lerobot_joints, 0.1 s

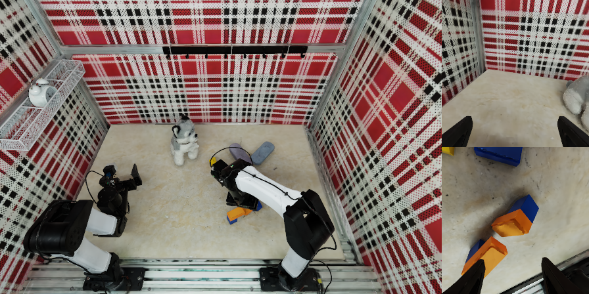R joints 41 96 74 -75 15 58, 234 -164 106, 7 -27 -96, -30 -92 24, 60. L joints 0 92 11 79 -11 -4, 370 333 141, 98 18 -3, 18 -98 6, 95. Camera -119 -73 887, 63 1 -78, 0 -100 -1
{"right_j1.pos": 40.7, "right_j2.pos": 95.9, "right_j3.pos": 73.5, "right_j4.pos": -74.7, "right_j5.pos": 14.7, "right_j6.pos": 57.7, "right_grip.pos": 64, "left_j1.pos": -0.2, "left_j2.pos": 91.9, "left_j3.pos": 11.1, "left_j4.pos": 79.2, "left_j5.pos": -11.0, "left_j6.pos": -3.7, "left_grip.pos": 100}

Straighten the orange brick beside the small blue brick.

{"right_j1.pos": 39.7, "right_j2.pos": 95.7, "right_j3.pos": 74.6, "right_j4.pos": -75.5, "right_j5.pos": 17.6, "right_j6.pos": 72.7, "right_grip.pos": 63, "left_j1.pos": -0.2, "left_j2.pos": 91.9, "left_j3.pos": 11.1, "left_j4.pos": 79.2, "left_j5.pos": -11.0, "left_j6.pos": -3.7, "left_grip.pos": 100}
